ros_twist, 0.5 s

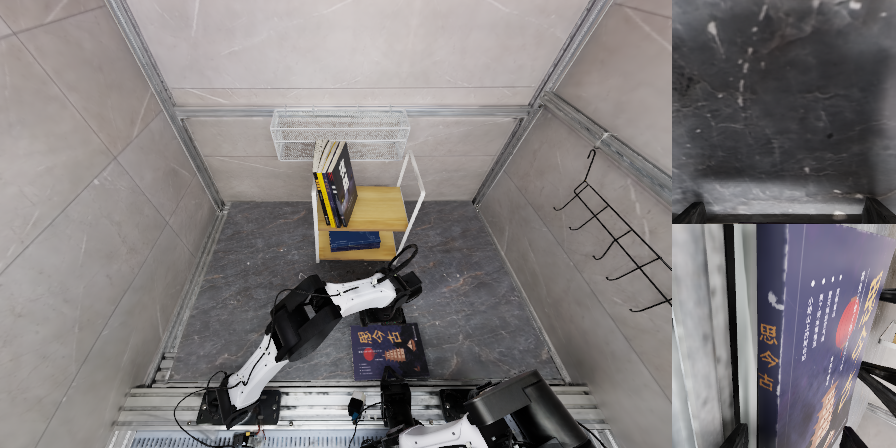R 62 -79 24, 82 3 -57, 57 7 82, 47. L 218 -70 15, 0 2 -100, 5 -100 -2, 84. Camera -50 65 801, 65 0 -76, 0 -100 0

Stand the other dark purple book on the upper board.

right_twist: {linear: {x: 0.000, y: 0.000, z: 0.001}, angular: {x: -0.01, y: -0.01, z: 0.00}}
right_gripper: {position: 0.047}
left_twist: {linear: {x: -0.026, y: 0.003, z: -0.001}, angular: {x: 0.01, y: -0.02, z: 0.05}}
left_gripper: {position: 0.084}
